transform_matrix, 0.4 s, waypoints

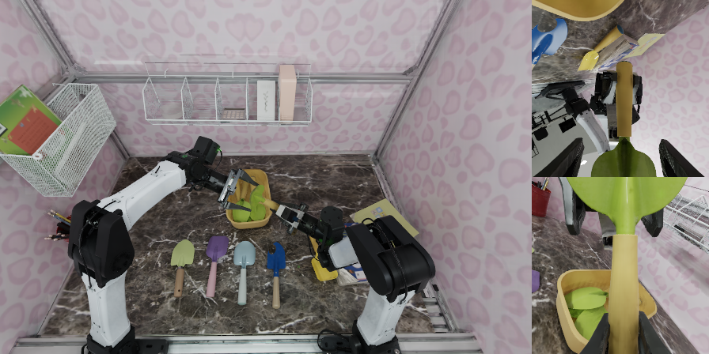R 368 -94 152, 57 82 -3, 72 -48 50, 24. L 365 -20 214, -18 -89 -43, 79 -39 47, 69. Camera -45 -59 803, 64 -1 -77, -1 -100 0
right matrix: -0.397 0.720 0.570 0.368 0.312 -0.478 0.821 -0.094 0.863 0.504 -0.035 0.152; gripper: 0.024
left matrix: 0.580 0.794 -0.182 0.365 0.255 -0.389 -0.885 -0.020 -0.773 0.467 -0.428 0.214; gripper: 0.069

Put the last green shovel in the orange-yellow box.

right gripper: 0.000
left matrix: 0.592 0.782 -0.195 0.358 0.248 -0.406 -0.879 -0.070 -0.767 0.473 -0.434 0.190
